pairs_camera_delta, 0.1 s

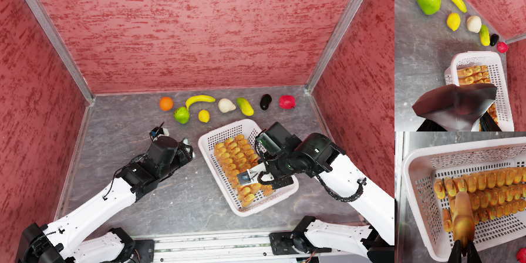R 206 136 710, -17 38 91, -30 -90 32, 5. L -41 69 789, 42 -24 87, 73 -49 -48, 41. Camera 890, -2 -56 -83

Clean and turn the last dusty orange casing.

R: position x=+32 y=+25 z=-2 rotation rx=-4.7 ry=+7.4 rz=+10.5 grip=-5 | L: position x=-21 y=+31 z=+27 rotation rx=-14.0 ry=-8.6 rz=+4.3 grip=-11
